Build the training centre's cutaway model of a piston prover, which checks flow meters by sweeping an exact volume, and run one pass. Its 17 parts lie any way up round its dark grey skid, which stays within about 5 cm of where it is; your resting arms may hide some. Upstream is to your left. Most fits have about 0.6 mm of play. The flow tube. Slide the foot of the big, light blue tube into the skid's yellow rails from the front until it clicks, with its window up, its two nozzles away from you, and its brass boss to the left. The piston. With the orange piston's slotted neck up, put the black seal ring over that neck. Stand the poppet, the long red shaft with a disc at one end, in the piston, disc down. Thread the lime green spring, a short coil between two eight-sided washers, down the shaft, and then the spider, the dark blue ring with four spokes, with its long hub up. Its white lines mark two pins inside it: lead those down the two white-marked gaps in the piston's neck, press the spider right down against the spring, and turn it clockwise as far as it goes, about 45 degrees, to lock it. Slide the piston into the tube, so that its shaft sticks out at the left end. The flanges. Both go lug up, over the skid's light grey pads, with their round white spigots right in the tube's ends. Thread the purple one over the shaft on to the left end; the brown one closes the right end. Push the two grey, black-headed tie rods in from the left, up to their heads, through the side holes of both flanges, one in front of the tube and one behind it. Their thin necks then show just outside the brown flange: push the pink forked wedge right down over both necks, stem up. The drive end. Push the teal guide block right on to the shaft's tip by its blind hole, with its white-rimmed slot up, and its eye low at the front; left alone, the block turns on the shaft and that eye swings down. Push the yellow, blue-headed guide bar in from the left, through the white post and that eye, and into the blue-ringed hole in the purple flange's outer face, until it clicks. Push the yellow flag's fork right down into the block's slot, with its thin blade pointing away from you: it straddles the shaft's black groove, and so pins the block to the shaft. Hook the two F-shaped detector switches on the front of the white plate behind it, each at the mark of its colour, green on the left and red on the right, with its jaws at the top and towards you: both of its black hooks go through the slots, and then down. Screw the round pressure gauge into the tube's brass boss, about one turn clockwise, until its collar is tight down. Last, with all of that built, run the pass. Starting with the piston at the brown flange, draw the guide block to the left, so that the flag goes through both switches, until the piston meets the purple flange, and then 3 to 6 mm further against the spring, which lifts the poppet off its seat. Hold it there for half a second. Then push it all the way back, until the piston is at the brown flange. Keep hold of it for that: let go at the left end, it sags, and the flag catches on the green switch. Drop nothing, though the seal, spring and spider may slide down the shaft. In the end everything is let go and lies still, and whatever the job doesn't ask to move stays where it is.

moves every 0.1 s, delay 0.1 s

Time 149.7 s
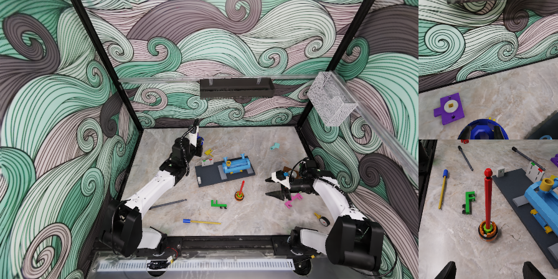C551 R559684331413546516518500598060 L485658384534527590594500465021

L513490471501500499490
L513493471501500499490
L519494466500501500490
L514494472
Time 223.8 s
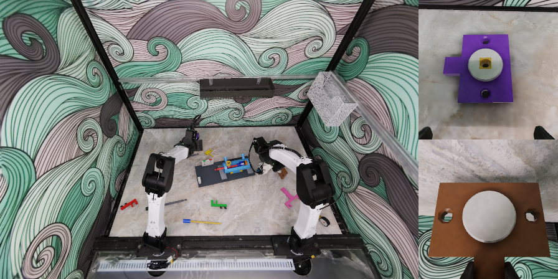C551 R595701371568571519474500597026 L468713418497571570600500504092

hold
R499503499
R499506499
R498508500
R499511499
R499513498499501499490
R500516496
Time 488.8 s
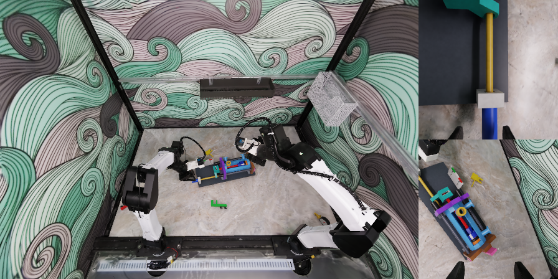C551 R537647358462570560537452580044 L474710358550587497522484404036

L495466503498499502506
L506461515499495502500
L512460525500490502500
L515469530499487502500
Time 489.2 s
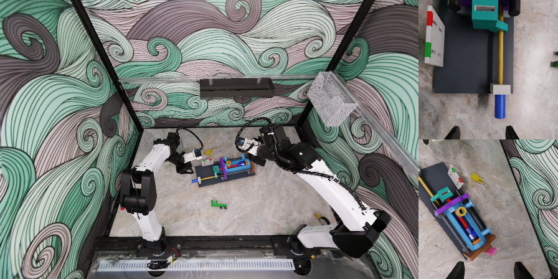C551 R537647358462570560537452580044 L473696365550586503525489404042

L516484529497486503500
L514498528494486503500
L513512531494485504500
L514517535495484504500
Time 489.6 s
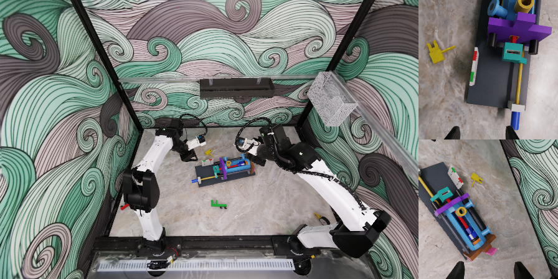C551 R537647358462570560537452580044 L479684376549586514537494408042

L514518537497484503500
L515524541500485503500
L515530543502485503500
L514534543502485503500
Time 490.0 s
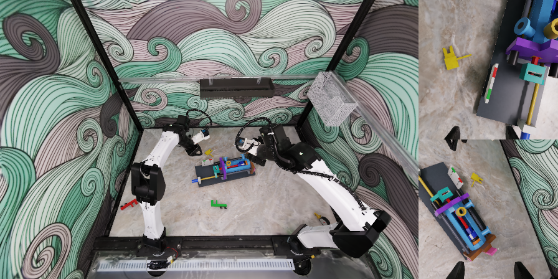C551 R537647358462570560537452580044 L483687385546587519548493413042

L514539543503486502500
L513540542503487502500
L512539540504488502500
L509530532504491502500
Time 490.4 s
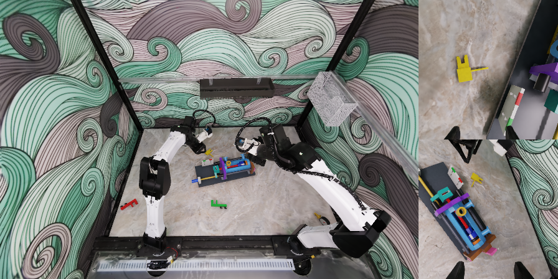C551 R537647358462570560537452580044 L487695395542588525558495419042

L508528527504492501500
L506526523503494501500
L506527522503494501500
L506530519502495502500
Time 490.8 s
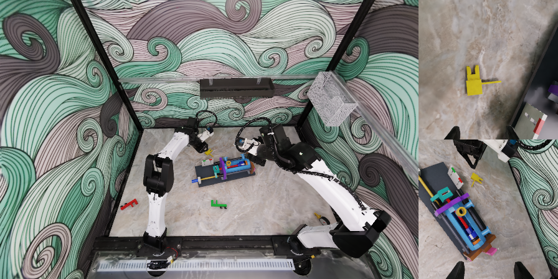C551 R537647358462570560537452580044 L489700401540587530564498423042

L505528516502496502500
L505525515502497501500
L504524514501497501500
L503525513500497502500
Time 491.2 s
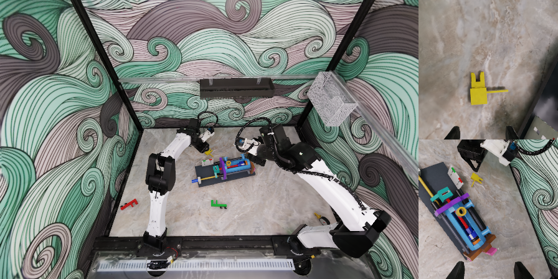C551 R537647358462570560537452580044 L490704404539586532566499425042

L503526512500497502500
L504524511501497502500
L503520509
L503519508
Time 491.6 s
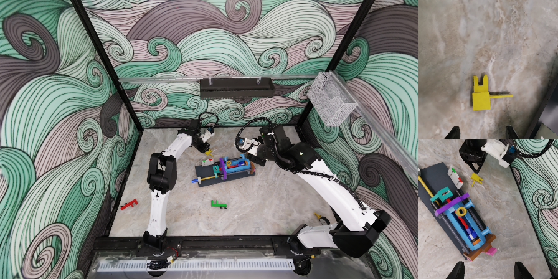C551 R537647358462570560537452580044 L491706405538586533567499426042

L502519506
L501520506
L501520505
L501520505
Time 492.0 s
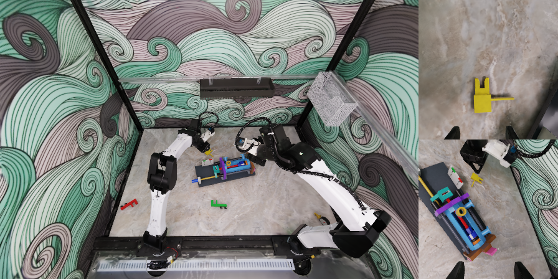C551 R537647358462570560537452580044 L491706406537586535568500426042

L501518503
L501511502
L500504501
hold
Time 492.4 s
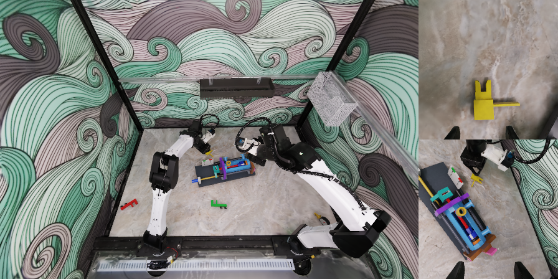C551 R537647358462570560537452580044 L492711407536587534568501427042

hold
L499501498
L499501498
L499501498
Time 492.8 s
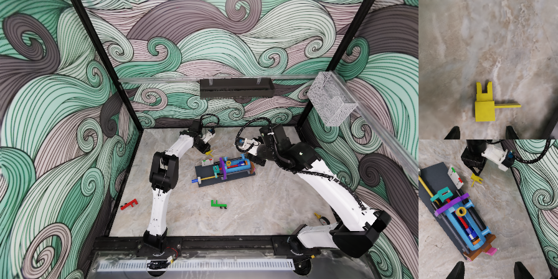C551 R537647358462570560537452580044 L492711407536587535568501427042

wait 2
L503510503
L506518507499498500500
L508523509
L509522510
L509513512502498499500
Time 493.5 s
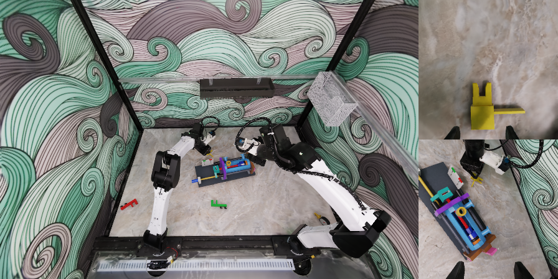C551 R537647358462570560537452580044 L492718407535588532569499428042

L509503515504498498500
L508498515505498498500
L507498514505499498500
L507501512504500499500
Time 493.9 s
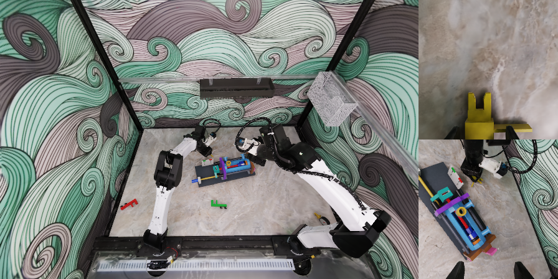C551 R537647358462570560537452580044 L494722409535588533570499429042

L507503511
L507506510
L506506508
L504502507
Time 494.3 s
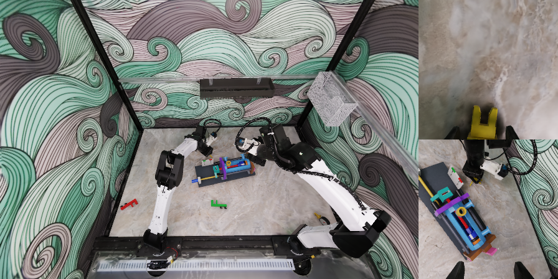C551 R537647358462570560537452580044 L495724411535587534570499429042

L503498507
L503498505
L503498505
L503498505
L502498505
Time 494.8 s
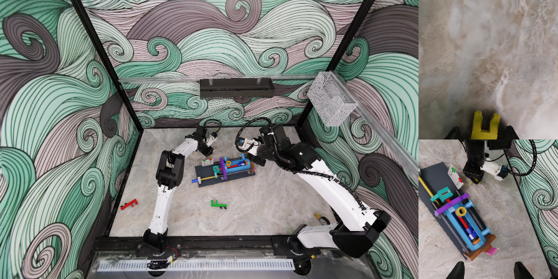C551 R537647358462570560537452580044 L496724411535587534570500429042

L502498503
L501499502
L501498501
hold
